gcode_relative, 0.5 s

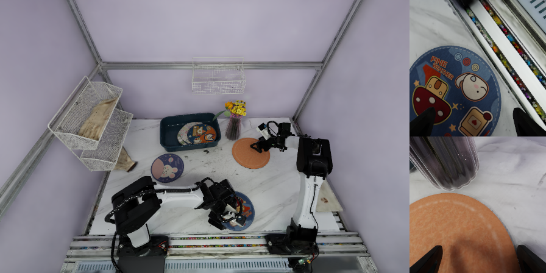R 523 -263 20, 48 59 -65, 68 -72 -15, 87. L 99 -52 50, -16 -49 -86, -82 55 -16, 86. Camera -131 58 877, 64 -1 -77, -2 -100 0

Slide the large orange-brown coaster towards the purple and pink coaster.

T1 G91 G1 X-44.6 Y36.4 Z0.0 A-0.3 B-0.3 C0.0 S86.7
T2 G91 G1 X0.0 Y0.0 Z0.0 A0.0 B0.0 C0.0 S86.8
